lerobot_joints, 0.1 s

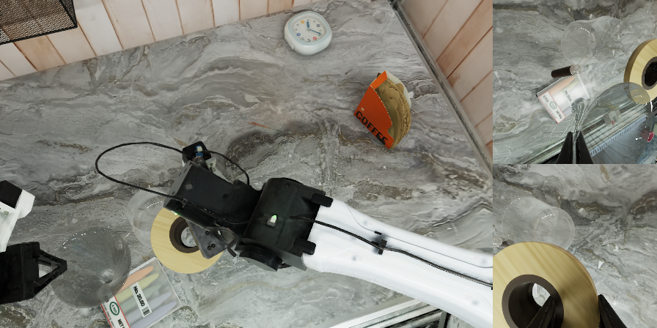R joints 49 103 90 -52 6 36, 299 13 158, 34 26 -90, 23 -95 -19, 40. L joints 3 89 86 -82 28 11, 286 236 203, 8 -45 -89, -19 -88 43, 5. Camera 150 2 756, 34 -11 -93, -30 -95 0
{"right_j1.pos": 49.0, "right_j2.pos": 103.3, "right_j3.pos": 90.2, "right_j4.pos": -51.8, "right_j5.pos": 5.9, "right_j6.pos": 36.5, "right_grip.pos": 43, "left_j1.pos": 2.5, "left_j2.pos": 89.3, "left_j3.pos": 85.7, "left_j4.pos": -81.8, "left_j5.pos": 27.6, "left_j6.pos": 11.2, "left_grip.pos": 5}

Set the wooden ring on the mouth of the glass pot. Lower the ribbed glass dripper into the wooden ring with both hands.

{"right_j1.pos": 49.1, "right_j2.pos": 103.5, "right_j3.pos": 91.9, "right_j4.pos": -51.8, "right_j5.pos": 6.6, "right_j6.pos": 37.8, "right_grip.pos": 0, "left_j1.pos": 2.7, "left_j2.pos": 88.2, "left_j3.pos": 87.2, "left_j4.pos": -82.7, "left_j5.pos": 30.6, "left_j6.pos": 11.8, "left_grip.pos": 0}
